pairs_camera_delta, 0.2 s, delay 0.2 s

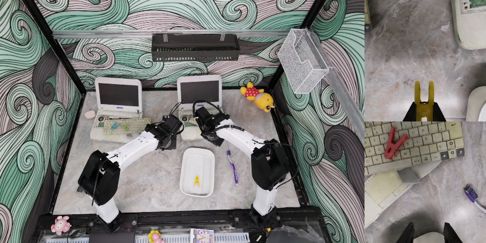R 157 81 998, 21 26 94, 81 49 -31, 34. L -75 102 974, 1 19 98, 100 4 -2, 18. Camera 987, 1 -53 -84

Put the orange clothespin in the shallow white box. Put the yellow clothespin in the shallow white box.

R: position x=+9 y=-47 z=+43 rotation rx=+0.5 ry=+5.4 rz=+9.4 grip=+1 | L: position x=+47 y=+33 z=-20 rotation rx=+0.2 ry=+1.4 rz=+2.3 grip=-18
